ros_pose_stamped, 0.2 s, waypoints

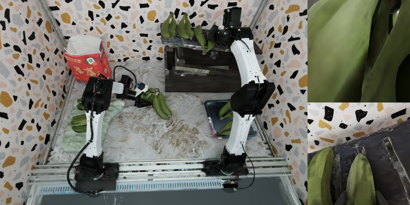R 566 -273 335, 82 7 -57, -21 -89 -40, 35. L 382 43 48, -16 -96 -22, -99 15 6, 60. Camera -179 46 851, 56 -2 -83, -3 -100 0
right_pose: {position: {x: 0.5664, y: -0.2733, z: 0.3353}, orientation: {x: -0.867, y: 0.189, z: -0.441, w: 0.135}}
right_gripper: {position: 0.0349}
left_pose: {position: {x: 0.3821, y: 0.0431, z: 0.0481}, orientation: {x: 0.522, y: -0.579, z: 0.388, w: 0.491}}
left_gripper: {position: 0.0603}

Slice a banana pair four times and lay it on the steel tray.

right_pose: {position: {x: 0.5650, y: -0.3029, z: 0.3526}, orientation: {x: -0.847, y: 0.212, z: -0.473, w: 0.119}}
right_gripper: {position: 0.0287}
left_pose: {position: {x: 0.3816, y: 0.0429, z: 0.0486}, orientation: {x: 0.525, y: -0.576, z: 0.387, w: 0.493}}
left_gripper: {position: 0.0539}
